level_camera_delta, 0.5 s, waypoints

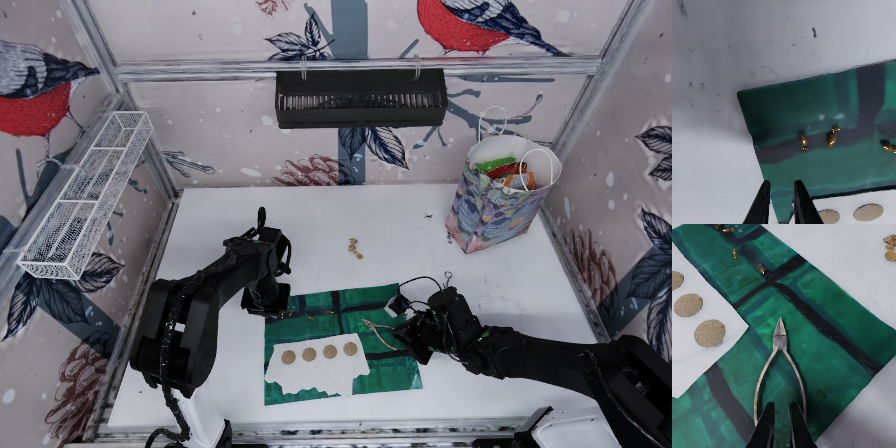R 135 839 371, -59 70 40, 56 0 83, 12. L -162 843 423, 0 100 -1, 100 0 -6, 18. Camera 886, -1 77 64, 100 1 0

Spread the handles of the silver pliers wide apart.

R493515503500501500499 L513499517500477500499
